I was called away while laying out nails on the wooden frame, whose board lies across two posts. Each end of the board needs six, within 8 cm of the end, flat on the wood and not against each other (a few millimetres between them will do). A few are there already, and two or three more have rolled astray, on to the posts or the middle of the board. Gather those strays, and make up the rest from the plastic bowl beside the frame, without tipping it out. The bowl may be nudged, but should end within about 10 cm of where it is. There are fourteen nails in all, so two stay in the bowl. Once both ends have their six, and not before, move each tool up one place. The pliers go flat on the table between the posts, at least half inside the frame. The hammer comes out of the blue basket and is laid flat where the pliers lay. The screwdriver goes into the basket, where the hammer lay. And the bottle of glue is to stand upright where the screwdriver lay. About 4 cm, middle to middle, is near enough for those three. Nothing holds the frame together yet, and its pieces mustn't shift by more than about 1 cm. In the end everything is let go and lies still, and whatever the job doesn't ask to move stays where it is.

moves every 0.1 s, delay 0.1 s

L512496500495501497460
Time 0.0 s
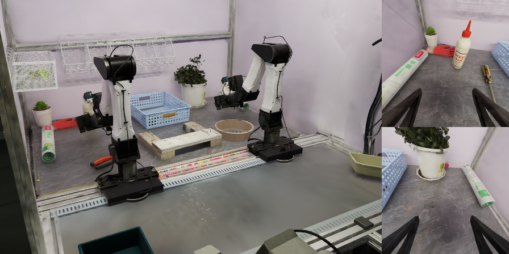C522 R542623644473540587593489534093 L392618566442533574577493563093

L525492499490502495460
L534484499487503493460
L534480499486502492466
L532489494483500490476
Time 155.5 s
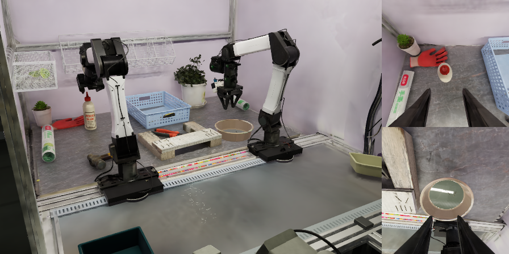C522 R544613593500600500581500559045 L385594599466571562588500548059

L500505500
L501506499
L501506499
L501506499
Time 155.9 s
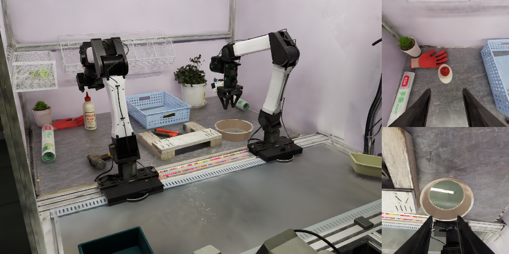C522 R544613593500600500581500559045 L385593599466570563588500548059

L501505499
L501504499
L500504500
L500503500
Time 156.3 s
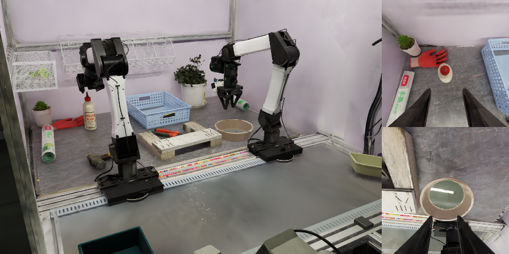C522 R544613593500600500581500559045 L385595599466570562588500548059

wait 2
L494510508
L489518516
L486525521
L485528524
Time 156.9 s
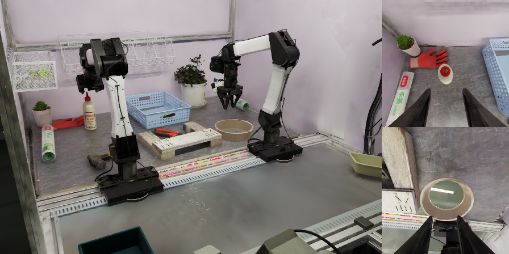C522 R544613593500600500581500559045 L384597600466571562588500548059

L487521522
L488512522
L489508520
L489508519
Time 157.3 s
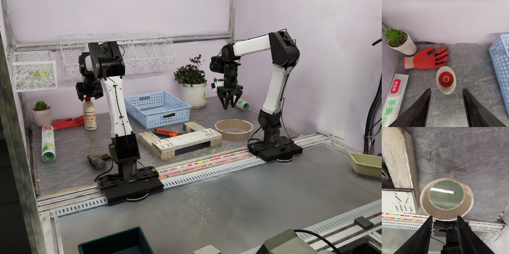C522 R544613593500600500581500559045 L381606605467572561588500548059

L491509517
L492509516
L494505513501500500460
L495502510501500500460
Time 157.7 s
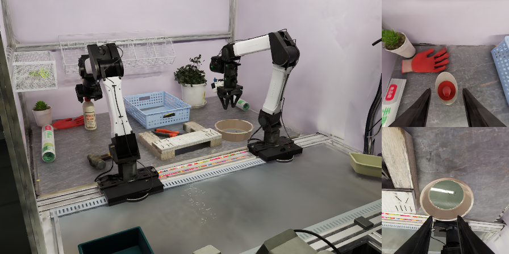C522 R544613593500600500581500559045 L379609608466572561588500548050

L497501508501500500460
L497500507501500501474
L497501507501500501475
L497500507501500501475
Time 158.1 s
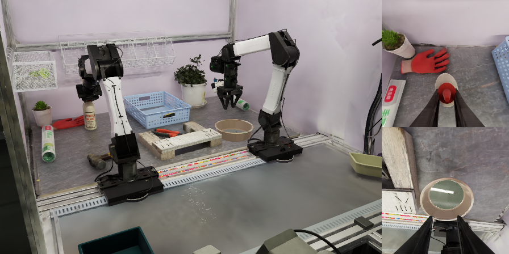C522 R544613593500600500581500559045 L379609609466571561588500548026

L504484502
L511467497
L521461493
L527456490
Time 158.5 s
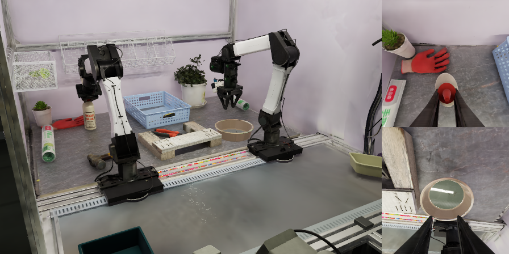C522 R544613593500600500581500559045 L379609609466573560587501549026

L524456493504500501490
L517458496506500502490
L507462498507500503490
L502464499508499504490
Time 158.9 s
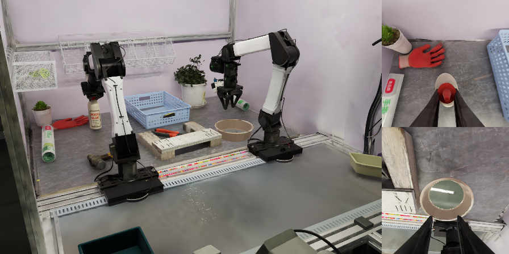C522 R544613593500600500581500559045 L385607607469576557588501548026

L500463500508499504490
L500462501509499504490
L500465501508500504490
L500470501507500503490
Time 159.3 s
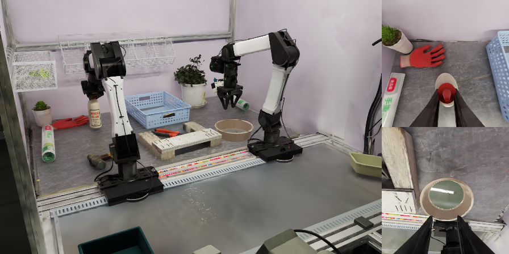C522 R544613593500600500581500559045 L386604607468575557588501548026

L500481502505500502490
L500493503
L499501504
L499503503
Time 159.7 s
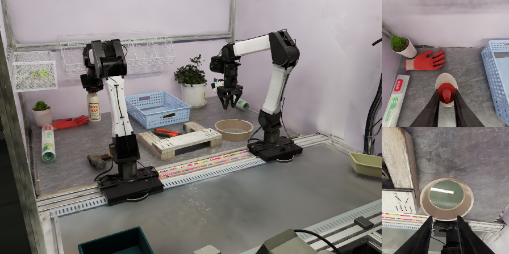C522 R544613593500600500581500559045 L386597606466572561587500548026

L499502503
L499503503
L500503503
L500504502
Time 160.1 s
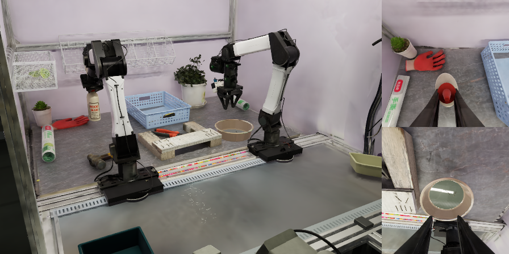C522 R544613593500600500581500559045 L386597607466571562587500548026

L500504501
L500504501
L500505501
L500505501
L500505501
L500504501
L500504500
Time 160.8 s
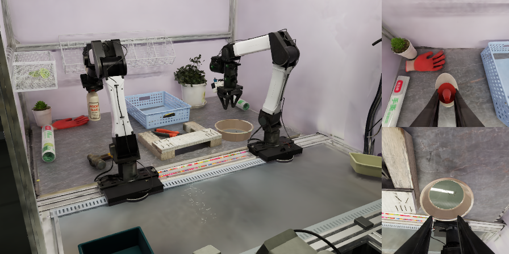C522 R544613593500600500581500559045 L385597607466571562587500548026

L500502500
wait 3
L513502500500502500490
L525503500500504500490
L533505499500505500490
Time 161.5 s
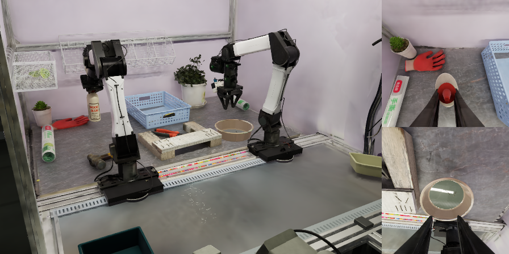C522 R544613593500600500581500559045 L386599607466571561588500548026

L541501497500506500490
L541491496502506501490
L536481496505505502490
L533477497507504503490
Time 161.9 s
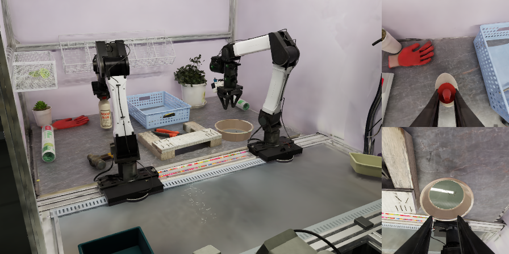C522 R544613593500600500581500559045 L399606608473575560591500540026

L532480497506504503490
L532486496505504503490
L530491495503503502490
L521491494503502502490
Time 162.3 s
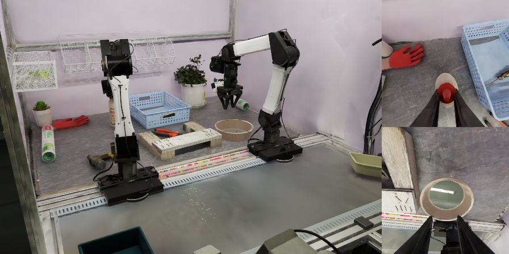C522 R544613593500600500581500559045 L411605608477573564594500534026

L511494495503500502490
L503496495504499502490
L499497495504498502490
L498496495504498502490
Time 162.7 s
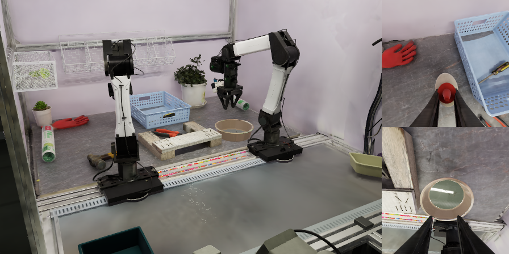C522 R544613593500600500581500559045 L417608608479574564595500531026

L498495496504498502490
L499496494503498502490
L499499493
L499501492
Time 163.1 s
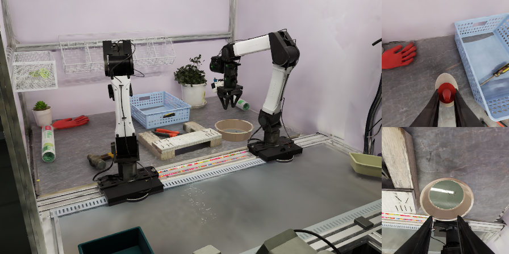C522 R544613593500600500581500559045 L416609609478571567595500531026

L499504492
L499504491
L499504491
L499504490
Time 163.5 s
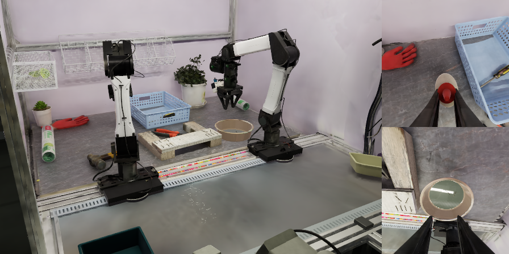C522 R544613593500600500581500559045 L416609610478570568595500532026

L499504490497498500490
L499504490497498500490
L499504490497498500490
L500504490497499500490
L500504491497499500490
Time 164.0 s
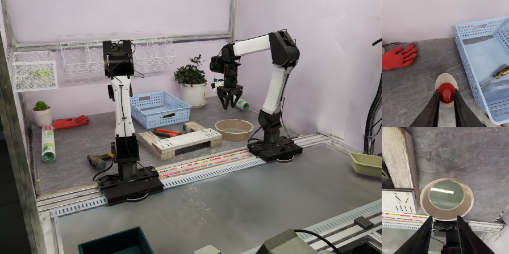C522 R544613593500600500581500559045 L416609609477569568595499532026

L500504492497499500490
L500504494
L500504495
L501504496
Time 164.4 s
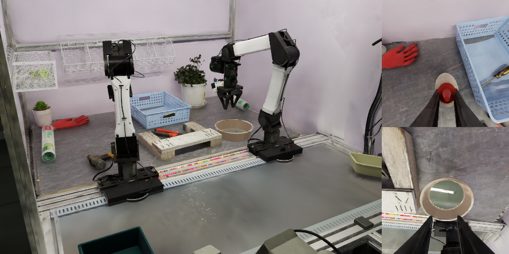C522 R544613593500600500581500559045 L416609608476569568594500533026

L501504496
L501504496
L501504497
L501503498
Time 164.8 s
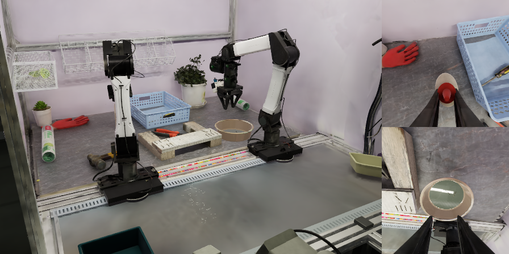C522 R544613593500600500581500559045 L416609607476570567594500534026

L501504498
L500503499
L500503499
L501503499
L501503499
L501503499
L500503499
L501503499
L501503499
L501503499499501500524
L500503499499501500524
L501502499499501500521
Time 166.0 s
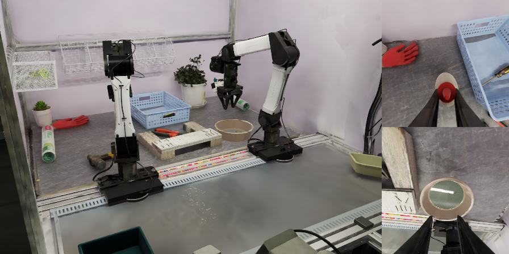C522 R544613593500600500581500559045 L416610606476572566594501534048

L500499503
L500497505
L500497505
L500497505
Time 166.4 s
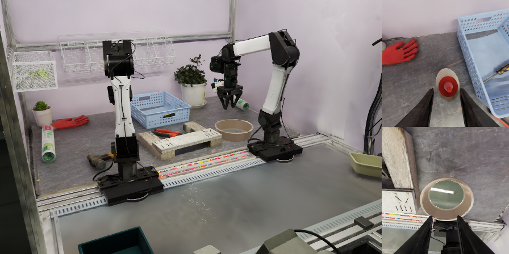C522 R544613593500600500581500559045 L416610606476573565594501533049

L504485494503500500521
L508474481502500500521
L509460475502500500511
L509450474
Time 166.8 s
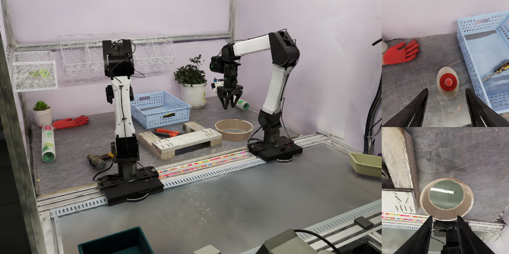C522 R544613593500600500581500559045 L417607604476571566594501533070

L508450480
L506452485
L504467491497499499500
L502483491497499499500
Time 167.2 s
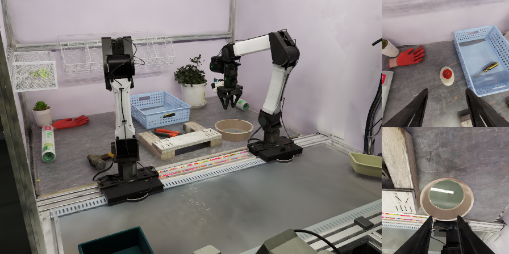C522 R544613593500600500581500559045 L418589599476568569595501532070

L502497491496499498500
L502500493497499498500
L501497496
L501496498
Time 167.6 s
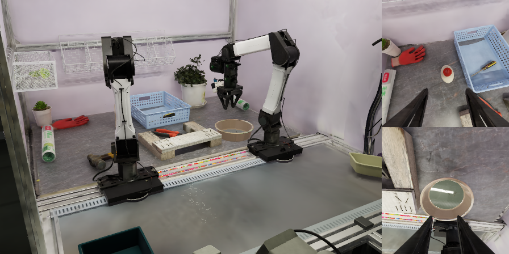C522 R544613593500600500581500559045 L419589597477571566595501532070

L500494499
L500493500
L500493501
L500496501
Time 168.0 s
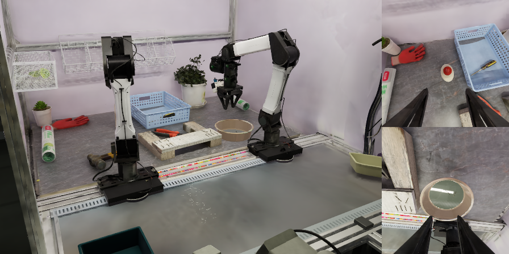C522 R544613593500600500581500559045 L419589597477571566594501533070

L500498500
L500499500
hold
hold
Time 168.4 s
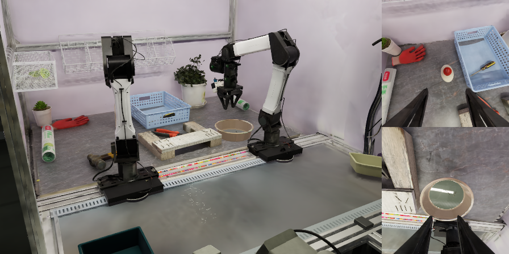C522 R544613593500600500581500559045 L419588597477571566594500533070

hold
hold
hold
hold
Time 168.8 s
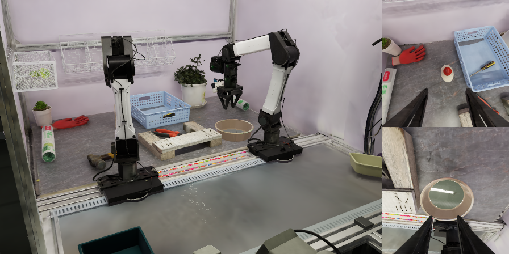C522 R544613593500600500581500559045 L419588597477571567594500533070

hold
hold
hold
hold
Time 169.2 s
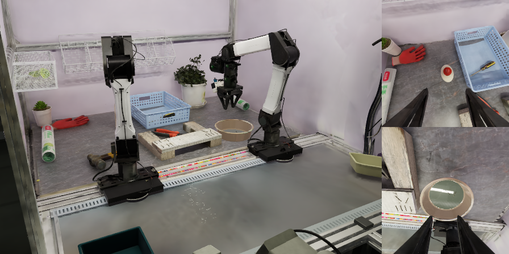C522 R544613593500600500581500559045 L419588597477571567594500533070

hold
hold
hold
hold
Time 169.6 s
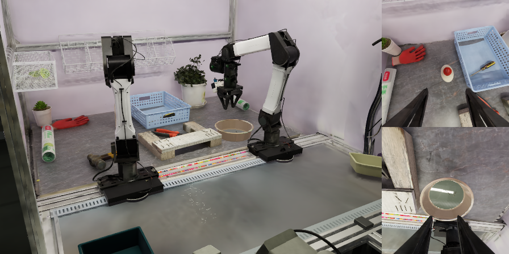C522 R544613593500600500581500559045 L419588597477571567594500533070

done
